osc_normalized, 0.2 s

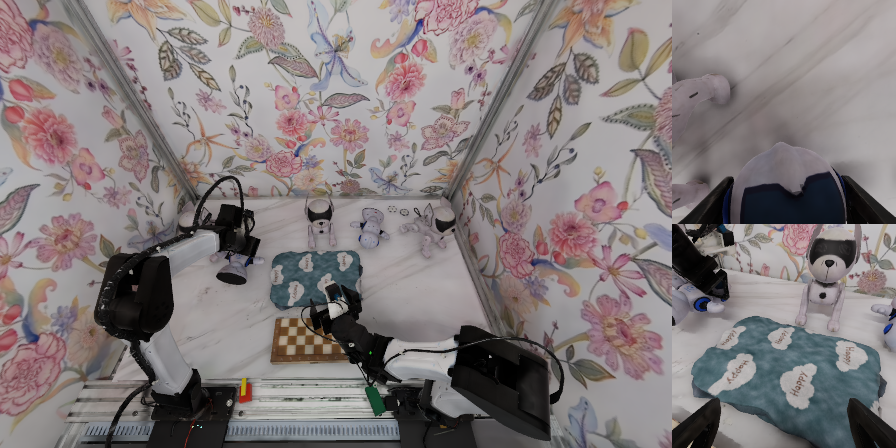R 244 -35 116, 87 41 -29, 43 -90 1, 96. L 459 271 64, 49 7 -87, -19 -97 -18, 78. Camera -52 -59 796, 64 0 -77, 0 -100 0

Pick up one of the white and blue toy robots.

[0.000, 0.000, 0.000, 0.000, 0.000, 0.000, -1.00, -0.085, 0.034, -0.099, -0.013, -0.015, 0.009, 0.25]
